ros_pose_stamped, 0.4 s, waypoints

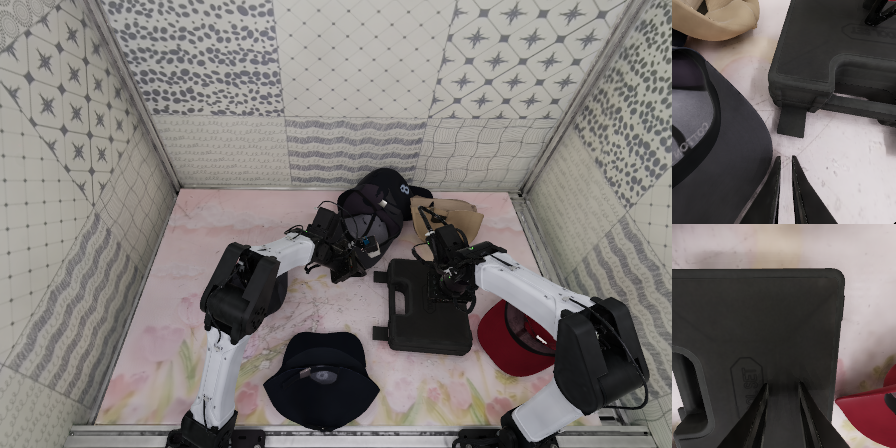R 312 -210 80, 22 -8 -97, -11 -99 5, 32. L 406 -12 40, 6 -72 -70, -100 -10 1, 12. Camera -109 69 884, 63 -1 -78, 0 -100 1
right_pose: {position: {x: 0.3118, y: -0.2099, z: 0.0804}, orientation: {x: 0.992, y: -0.052, z: 0.115, w: 0.033}}
right_gripper: {position: 0.0316}
left_pose: {position: {x: 0.4056, y: -0.0120, z: 0.0401}, orientation: {x: 0.684, y: -0.617, z: 0.286, w: 0.265}}
left_gripper: {position: 0.0124}

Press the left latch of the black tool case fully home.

right_pose: {position: {x: 0.2892, y: -0.2085, z: 0.0610}, orientation: {x: 0.997, y: -0.044, z: 0.062, w: 0.028}}
right_gripper: {position: 0.0323}
left_pose: {position: {x: 0.4035, y: -0.0204, z: 0.0141}, orientation: {x: 0.677, y: -0.624, z: 0.281, w: 0.271}}
left_gripper: {position: 0.0116}
